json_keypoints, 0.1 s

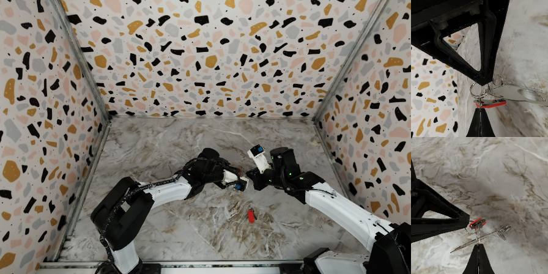R 310 -113 148, 51 51 -69, 56 -81 -18, 2. L 328 -68 145, 39 -81 -43, -58 15 -80, 2. Camera -115 75 875, 64 -2 -77, -1 -100 2
{"right": {"points": [248.8, -173.4, 231.0, 304.3, -103.7, 149.9, 316.5, -121.3, 146.1]}, "left": {"points": [281.0, 29.9, 196.2, 322.1, -66.0, 135.8, 334.7, -69.2, 153.4]}}

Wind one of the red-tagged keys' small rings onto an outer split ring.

{"right": {"points": [248.8, -173.1, 232.0, 308.0, -102.8, 154.3, 319.6, -119.4, 150.8]}, "left": {"points": [280.8, 29.4, 196.7, 321.9, -67.3, 137.9, 333.6, -70.0, 153.9]}}
